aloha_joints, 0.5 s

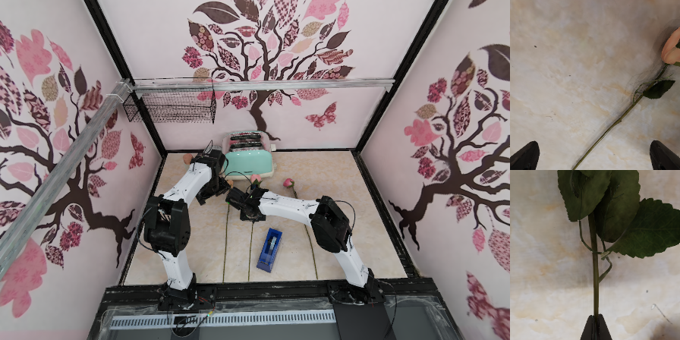R joints 57 127 103 -55 20 59, 300 58 68, 37 -4 -93, -7 -100 1, 3. L joints -15 106 89 -67 -6 -48, 358 231 126, 12 9 -99, 56 -83 0, 88. Camera -128 70 884, 64 -2 -77, -3 -100 0
[-0.260, 1.854, 1.546, -1.173, -0.109, -0.841, 0.91, 1.000, 2.218, 1.792, -0.969, 0.342, 1.038, 0.03]

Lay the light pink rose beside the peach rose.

[-0.250, 1.861, 1.571, -1.199, -0.105, -0.858, 0.92, 0.992, 2.253, 1.689, -0.817, 0.377, 1.042, 0.00]
